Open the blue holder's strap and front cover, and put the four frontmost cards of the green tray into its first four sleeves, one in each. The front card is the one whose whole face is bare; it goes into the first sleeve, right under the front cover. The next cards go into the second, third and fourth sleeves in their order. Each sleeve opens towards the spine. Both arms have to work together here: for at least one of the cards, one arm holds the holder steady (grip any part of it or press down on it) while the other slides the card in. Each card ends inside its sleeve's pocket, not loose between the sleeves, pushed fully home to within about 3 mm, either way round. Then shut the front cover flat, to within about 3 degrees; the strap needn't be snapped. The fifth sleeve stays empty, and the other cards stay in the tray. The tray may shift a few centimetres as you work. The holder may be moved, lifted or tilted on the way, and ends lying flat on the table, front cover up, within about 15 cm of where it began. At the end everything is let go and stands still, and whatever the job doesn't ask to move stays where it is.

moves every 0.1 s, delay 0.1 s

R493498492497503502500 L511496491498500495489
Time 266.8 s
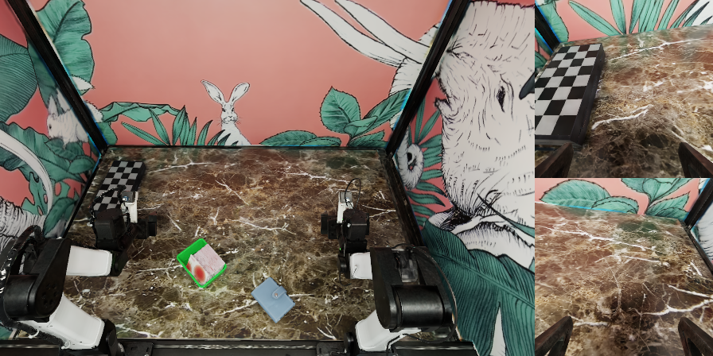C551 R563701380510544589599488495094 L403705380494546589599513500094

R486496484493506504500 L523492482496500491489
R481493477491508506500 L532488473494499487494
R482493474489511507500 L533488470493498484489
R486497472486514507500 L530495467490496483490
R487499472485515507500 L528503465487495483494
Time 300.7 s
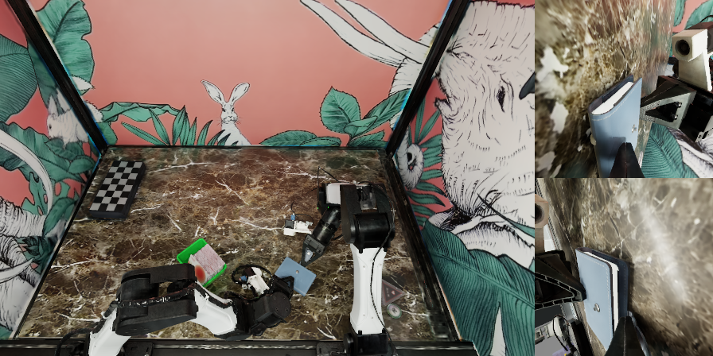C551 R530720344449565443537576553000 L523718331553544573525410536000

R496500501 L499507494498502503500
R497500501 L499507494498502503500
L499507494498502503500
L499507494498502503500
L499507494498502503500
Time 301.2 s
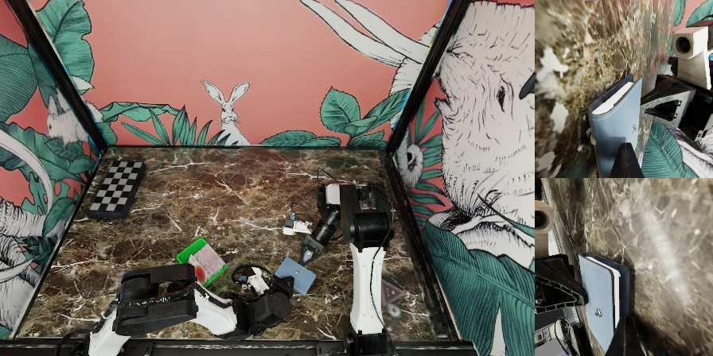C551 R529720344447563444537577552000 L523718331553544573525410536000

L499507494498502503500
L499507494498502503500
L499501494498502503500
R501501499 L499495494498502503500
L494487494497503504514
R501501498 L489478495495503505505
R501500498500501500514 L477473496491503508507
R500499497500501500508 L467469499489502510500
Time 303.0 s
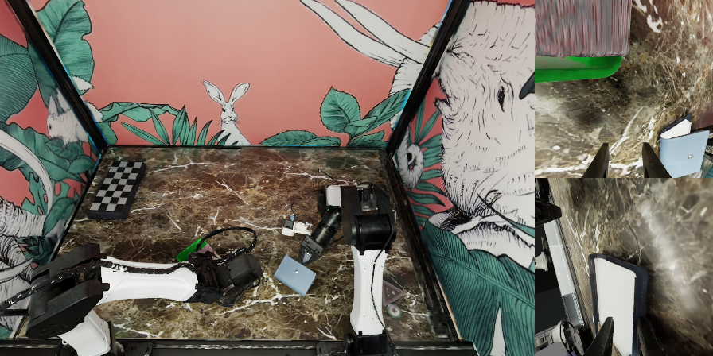C551 R527717342445563445536577552026 L486712327524591534563459566034

R502502501505498494500 L489448515499503496510
R503502501504498495500 L485453514498504497510
R503502502504499495500 L484455516499504497506
R503502502504499496500 L482458518500504497512
R503502502504499496500 L480461517501505498512
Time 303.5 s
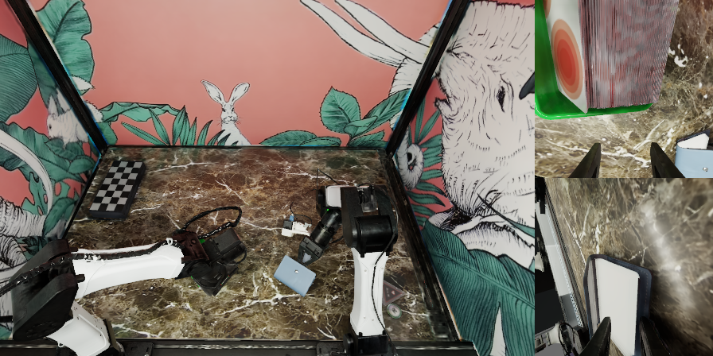C551 R527717341446565446538576553026 L473707328513598516567480571049

R503502502503499496500 L478464518501505498506
R503502502502499497500 L477467520501505498511
R503501502 L481470522503505498511
R503501502 L485473522505506497506
R503501502 L492475522508506496500
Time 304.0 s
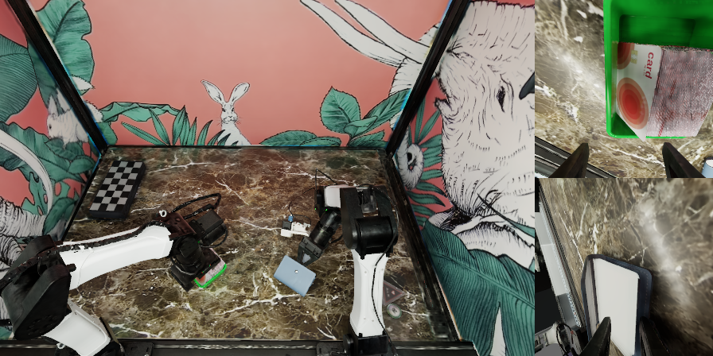C551 R527717341448567446539574555026 L457705327502600497570501571065

R502501502 L497479523509505496500
R502501502 L501482525510505496500
R502501502 L504484527511504496500
R502501502 L506487528512503496500
R502501501 L507488528513502495500
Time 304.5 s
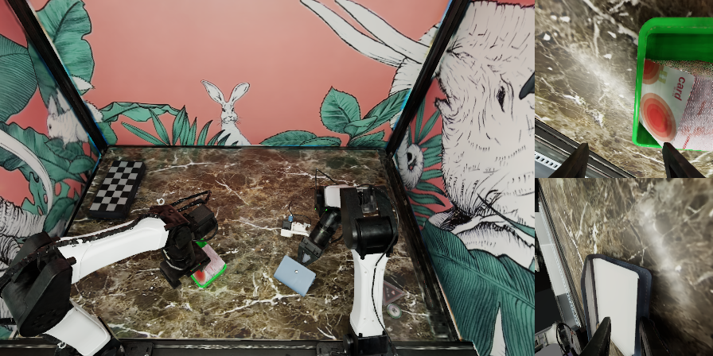C551 R527717341448567447539574555026 L451705326497599488573510568065

L507487528513502495500
L506488529513502495500
L506489528513502496500
L508488528514502495500
L511486528515501495500
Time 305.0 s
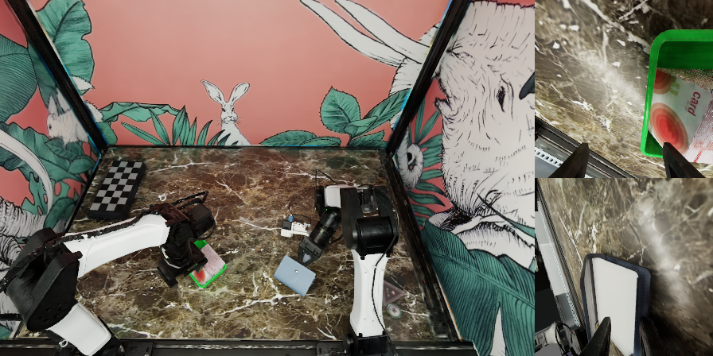C551 R527717341449567447539574555026 L449706326495599485573514567065

L512486528515501494500
L512486529516501494500
L513485529516501494500
L513485529516500494500
L512486528516500494500
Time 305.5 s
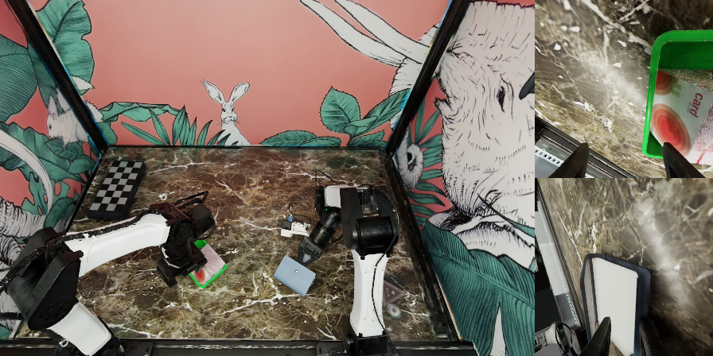C551 R527717341449567447539574555026 L449706327495599486574513566065

L510488524514500495500
L507491517510500496500
L505495512506500497500
L503499506503500499500
L501500502
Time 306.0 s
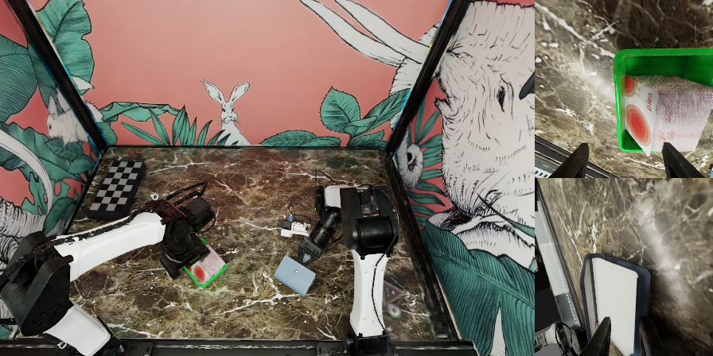C551 R527717341449567447539574555026 L452703333500600498574502567065

hold
hold
hold
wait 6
R498499497504500497516 L500503499
R497497494509500494516 L500506499
